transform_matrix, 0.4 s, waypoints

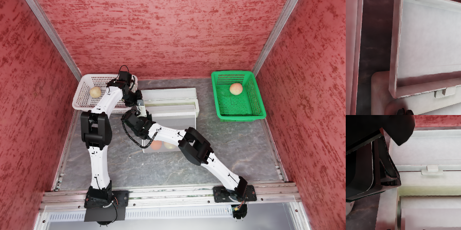R 435 140 88, 89 0 -46, 1 -100 1, 22. L 501 159 90, 26 -39 -88, 8 -90 42, 0. Camera -115 -1 948, 52 -2 -85, -4 -100 0
right matrix: 0.459 0.009 0.888 0.435 0.015 -1.000 0.002 0.140 0.888 0.013 -0.460 0.088; gripper: 0.022
left matrix: 0.961 0.081 0.263 0.501 0.182 -0.905 -0.385 0.159 0.207 0.418 -0.884 0.090; gripper: 0.000

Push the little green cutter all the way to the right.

right matrix: 0.445 -0.027 0.895 0.437 0.049 -0.997 -0.055 0.123 0.894 0.068 -0.442 0.092; gripper: 0.017
left matrix: 0.968 0.103 0.228 0.498 0.178 -0.924 -0.339 0.167 0.176 0.369 -0.913 0.061
